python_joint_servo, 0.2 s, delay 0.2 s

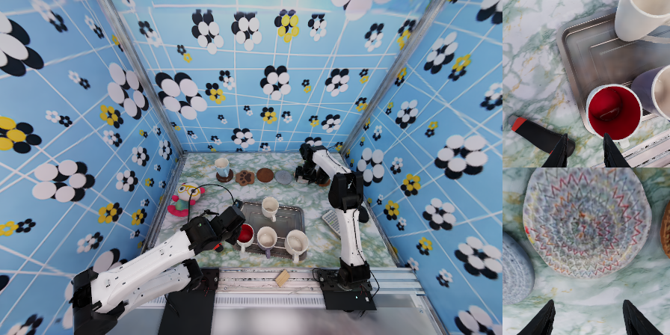R joints 9 141 125 -74 0 25, 472 -233 42, -1 -1 -100, -29 -96 1, 63. L joints -52 57 46 -54 -13 -24, 166 146 148, 41 -19 -89, -43 -90 -1, 34. Camera -46 67 798, 64 1 -77, 0 -100 -1
right.servo_j([0.149, 2.462, 2.180, -1.294, -0.003, 0.436])
right.gripper.move(0.063)
left.servo_j([-0.914, 0.987, 0.796, -0.944, -0.219, -0.416])
left.gripper.move(0.034)

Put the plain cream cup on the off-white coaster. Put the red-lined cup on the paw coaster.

right.servo_j([0.352, 1.978, 1.677, -1.064, 0.007, 0.279])
right.gripper.move(0.054)
left.servo_j([-0.912, 1.002, 0.750, -0.878, -0.215, -0.406])
